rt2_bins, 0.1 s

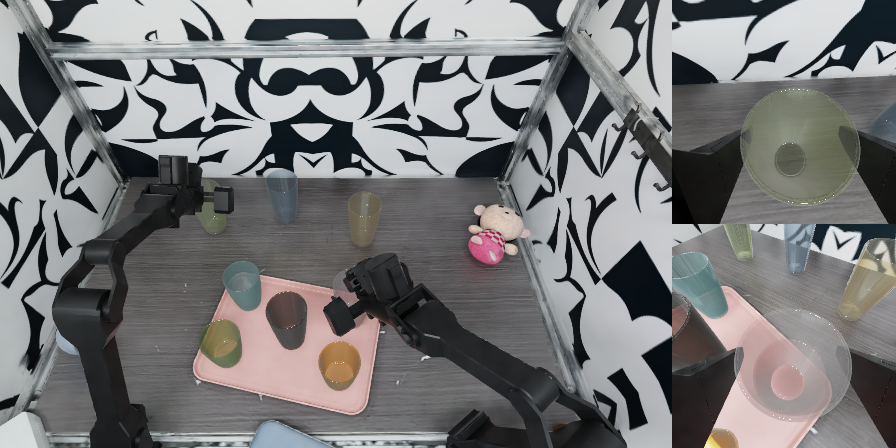R 295 -97 138, 63 44 -64, 58 -82 0, 86. L 569 269 125, 75 -5 -66, -7 -100 0, 77. Camera -123 -60 888, 62 0 -79, 0 -100 0

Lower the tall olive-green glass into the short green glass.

0 124 125 129 128 128 128 0 118 128 138 128 128 128 88
